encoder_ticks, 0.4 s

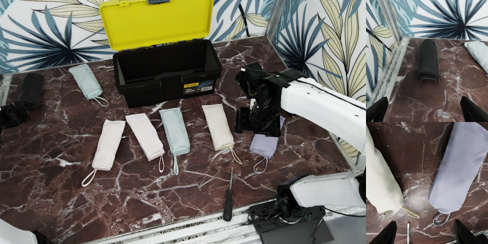R joints 13 71 49 -60 8 33, 219 -276 103, 16 -10 -98, -36 -93 4, 73. L joints 21 100 50 21 15 8, 462 428 119, 87 5 -49, 6 -100 1, 93. Camera -104 8 722, 54 -12 -83, -23 -97 0
2198,2854,2604,1368,2134,2426,73,2283,3189,2620,2282,2214,2135,93

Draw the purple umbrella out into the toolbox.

2175,2809,2569,1353,2138,2532,73,2283,3189,2621,2282,2214,2135,94
